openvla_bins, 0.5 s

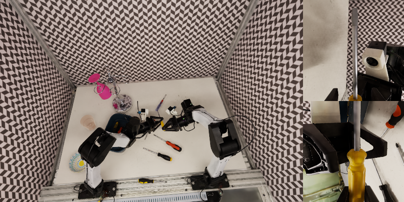R 77 162 930, -89 41 22, 40 42 81, 17. L 56 120 961, 89 -29 35, 12 -59 -80, 42. Camera 993, -3 -55 -84

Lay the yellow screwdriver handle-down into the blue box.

129 128 129 128 129 128 0 128 128 128 128 128 128 0
